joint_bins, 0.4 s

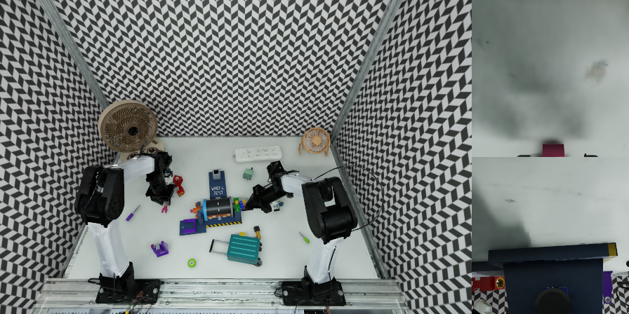R joints 14 107 61 -34 -48 103, 296 -97 58, -10 74 -67, -99 -10 3, 0. L joints -8 117 78 -60 0 -5, 327 256 26, -16 1 -99, -6 -100 0, 28. Camera -114 -60 871, 64 1 -77, 1 -100 -1

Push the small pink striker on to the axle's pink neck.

128 128 129 128 128 128 0 128 128 128 128 128 128 77
